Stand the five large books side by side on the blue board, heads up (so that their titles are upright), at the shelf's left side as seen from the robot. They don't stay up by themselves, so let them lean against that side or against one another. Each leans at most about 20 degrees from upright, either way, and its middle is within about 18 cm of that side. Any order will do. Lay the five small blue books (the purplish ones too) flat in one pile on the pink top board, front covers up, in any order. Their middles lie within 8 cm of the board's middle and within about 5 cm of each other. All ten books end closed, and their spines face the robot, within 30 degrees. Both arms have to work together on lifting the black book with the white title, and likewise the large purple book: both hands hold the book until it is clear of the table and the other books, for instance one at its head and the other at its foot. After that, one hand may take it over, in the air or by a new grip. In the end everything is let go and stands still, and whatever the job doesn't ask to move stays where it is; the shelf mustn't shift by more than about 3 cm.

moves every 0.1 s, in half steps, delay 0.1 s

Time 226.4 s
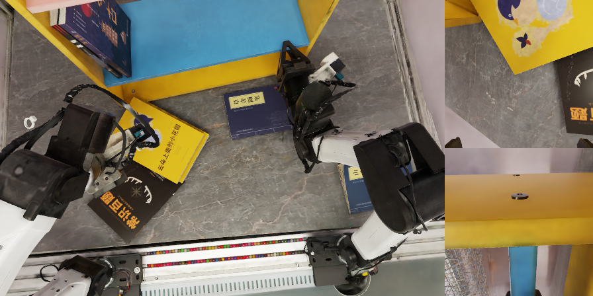C580 R539657338482505598501600495023 L437649272478592532548539421086

R491496494496494499517
R491496494496494499511
R491492496498494498500
R493490495
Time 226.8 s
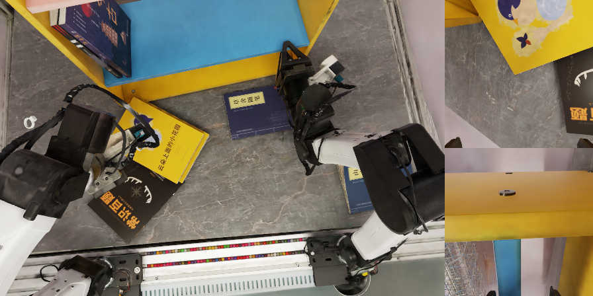C580 R539658338481507598502600494039 L437649272478592532548539421086

R491490496
R497490476
R504492458
R507496462
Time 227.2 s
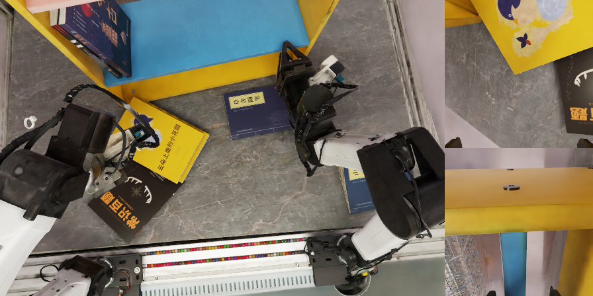C580 R539658334479508597502600492039 L437649272478592532548539421086

R506492466
R505488473
R506488470
R506484476507498503500
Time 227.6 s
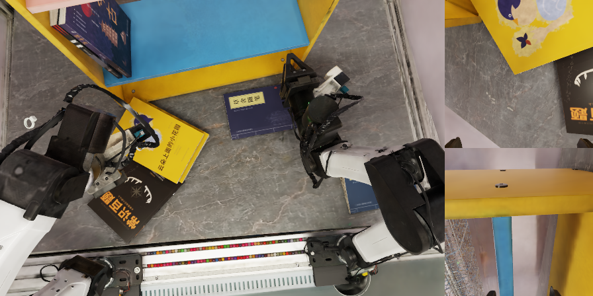C580 R541659329479511597503599489039 L437649272478592532548539421086

R502480481507498503500
R503480485507500503500
R503480485507500503500
R503484485507500503500
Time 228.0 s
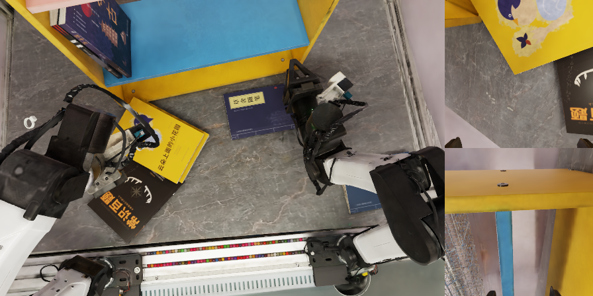C580 R542658326479511597503599490039 L437649272478592532548539421086

R504486487507500503500
R500486492507500503500
R499484496509500502500
R498482500509498502500
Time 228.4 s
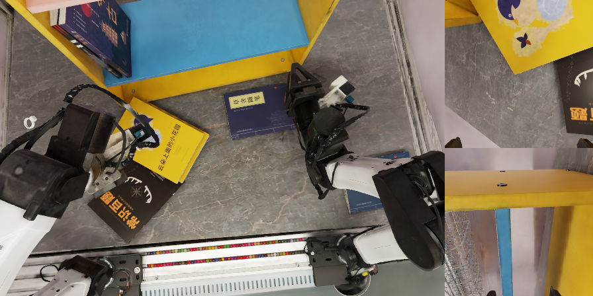C580 R543659324479511597503599489039 L437649272478592532548539421086

R496484501507498503500
R498486500507500503500
R498486500507500503500
R498488500
